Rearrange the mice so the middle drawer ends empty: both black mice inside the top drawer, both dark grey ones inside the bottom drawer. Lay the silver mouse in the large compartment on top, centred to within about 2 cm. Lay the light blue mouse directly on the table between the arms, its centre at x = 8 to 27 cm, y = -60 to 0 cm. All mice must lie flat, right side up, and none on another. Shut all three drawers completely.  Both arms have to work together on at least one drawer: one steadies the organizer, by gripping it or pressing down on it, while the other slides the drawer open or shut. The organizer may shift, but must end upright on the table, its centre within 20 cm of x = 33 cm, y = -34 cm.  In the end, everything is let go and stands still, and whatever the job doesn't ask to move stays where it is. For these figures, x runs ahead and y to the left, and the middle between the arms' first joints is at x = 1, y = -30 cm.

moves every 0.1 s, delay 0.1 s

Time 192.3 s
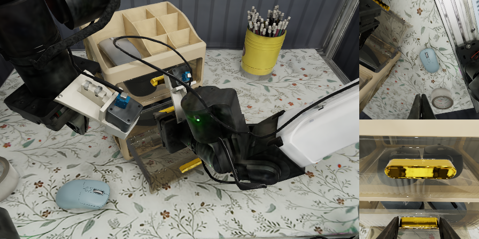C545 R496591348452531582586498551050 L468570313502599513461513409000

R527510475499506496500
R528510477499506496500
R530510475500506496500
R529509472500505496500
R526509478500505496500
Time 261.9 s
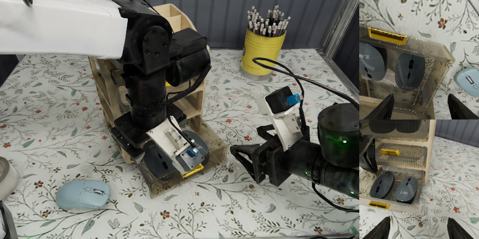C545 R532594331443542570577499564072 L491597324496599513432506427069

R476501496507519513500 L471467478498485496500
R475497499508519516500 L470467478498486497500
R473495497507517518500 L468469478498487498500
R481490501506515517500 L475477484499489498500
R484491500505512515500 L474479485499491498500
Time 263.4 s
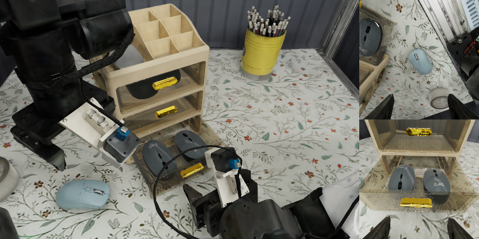C545 R513609320453533582586497551072 L466578309494600505451501413069

R499500502502503499500 L496492500504497495500
R500498503502503500500 L495491501504496495500
R500497503502503500500 L496492501505496494500
R500497503502503500500 L497493501504497495500
R500497503502503500500 L499495501503498496500
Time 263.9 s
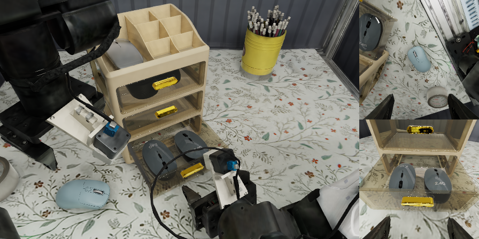C545 R512609320453533582586497551072 L464576309495600506454504411069

R501498503502503499500 L501496502502498497500
R502499502 L501496502502498497500
R502500502 L501497501502499497500
R502501501 L501497501502499497500
L502497501502499497500
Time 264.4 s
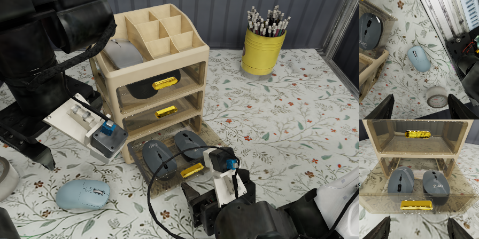C545 R512608320455532583587497549072 L463576308496600507455504411069

L502498502
L502499502
L502499503
L502499502
L503499502
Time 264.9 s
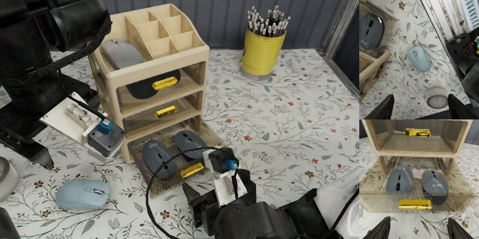C545 R513609320455532584587495548072 L463575308498600508455506411069

L502499502
L502499502
L502500501
hold
hold
hold
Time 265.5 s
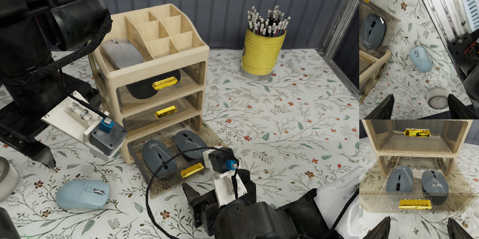C545 R513609320455532584587495548072 L463575309498600508455507411069

hold
R490500507500497501500
R480501514500495501500
R473502525500495501500
R468501530500494501500
R473497520500493502500
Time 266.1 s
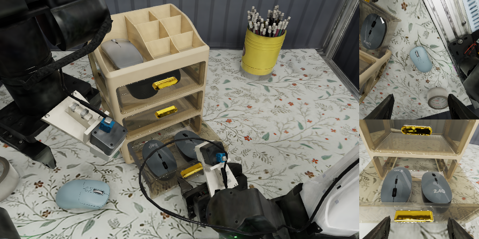C545 R510611326457533584588493548072 L463575309498600508456507411069

R474496521500493502500
R475496526500494502500
R476499529500495501500
R477498533500497502500
R478499533500497502500
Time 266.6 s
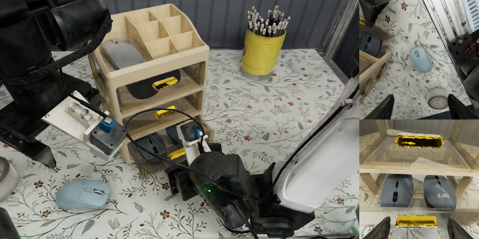C545 R502611338456534583587494548072 L463575309498600508456507411069

R481499525500497502500
R485498520500497502500
R488498515501498502500
R488498513
R488498513
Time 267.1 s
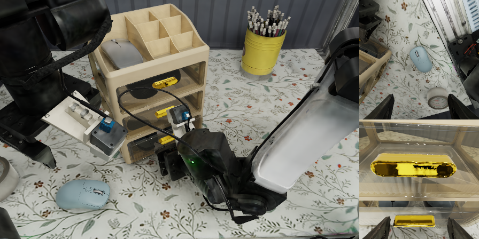C545 R497611348457534584588495547072 L463575309498600508456507411069

R491498508501498502500
R493498504500498502500
R495499501500498502500
R495498501500498502500
R495498501500498502500
R495498501500498502500
R495498501
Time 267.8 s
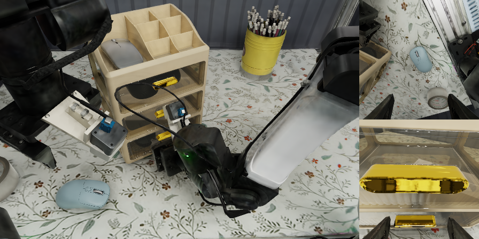C545 R495611350457533584588495547072 L463575309498600508456507411069

R496498502
R508499491500501501500
R520499481500504499500
R521500481500504499500
R526494474500503497500
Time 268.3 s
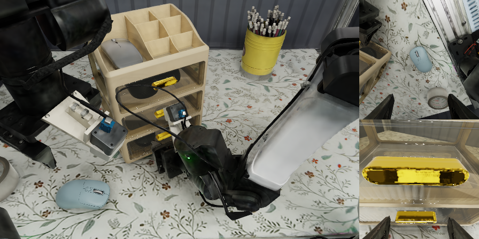C545 R496611348456534583588495548072 L463575309498600508456507411069

R529491470500503495500
R529492471499503494500
R525477474500503495500
R522463480500504495500
R522452479500503495500
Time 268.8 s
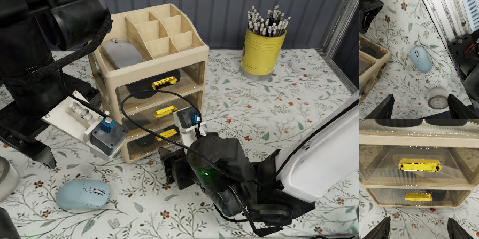C545 R501603338455533583587496549072 L463575309498600508456507411069

R520447479500502495500
R519462483500502492500
R519477487499502489500
R516490492499503490500
R512491493500502494500
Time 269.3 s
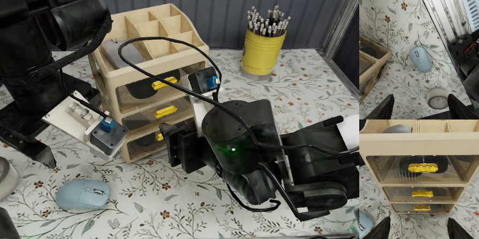C545 R502580332453530583587500550072 L463575309498600508456507411069

R511494495501502497500
R510497496501502498500
R509499498501502498500
R508500498501502498500
R508499498501502498500
